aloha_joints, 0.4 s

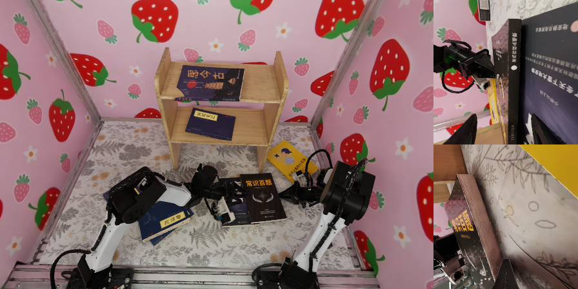R joints -30 121 65 -51 -50 -19, 318 -339 10, 23 76 -61, -21 -57 -79, 0. L joints -48 131 69 35 39 108, 287 -168 47, 0 -94 -35, -1 35 -94, 60. Camera -120 -62 872, 64 0 -77, 1 -100 1
[-0.830, 2.295, 1.210, 0.612, 0.685, 1.877, 0.63, -0.517, 2.116, 1.142, -0.884, -0.881, -0.328, 0.00]

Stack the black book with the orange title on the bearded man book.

[-0.833, 2.299, 1.223, 0.596, 0.679, 1.875, 0.63, -0.433, 2.019, 1.017, -0.717, -0.880, -0.189, 0.00]
